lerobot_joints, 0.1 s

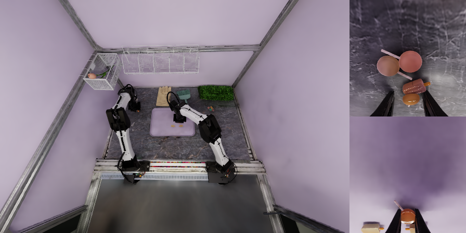R joints 39 135 108 -63 -1 40, 349 -17 17, -2 2 -100, -4 -100 -2, 20. L joints 8 141 120 -69 0 -2, 467 370 13, -3 0 -100, 16 -99 0, 39. Camera 0 0 850, 44 3 -90, 1 -100 -3
{"right_j1.pos": 39.2, "right_j2.pos": 134.7, "right_j3.pos": 107.8, "right_j4.pos": -63.5, "right_j5.pos": -0.9, "right_j6.pos": 39.9, "right_grip.pos": 22, "left_j1.pos": 7.7, "left_j2.pos": 141.3, "left_j3.pos": 119.8, "left_j4.pos": -69.2, "left_j5.pos": -0.4, "left_j6.pos": -1.7, "left_grip.pos": 42}

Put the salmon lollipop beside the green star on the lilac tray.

{"right_j1.pos": 38.6, "right_j2.pos": 135.3, "right_j3.pos": 107.3, "right_j4.pos": -63.5, "right_j5.pos": -1.2, "right_j6.pos": 39.2, "right_grip.pos": 16, "left_j1.pos": 7.1, "left_j2.pos": 144.0, "left_j3.pos": 120.3, "left_j4.pos": -69.5, "left_j5.pos": -0.2, "left_j6.pos": -1.8, "left_grip.pos": 26}
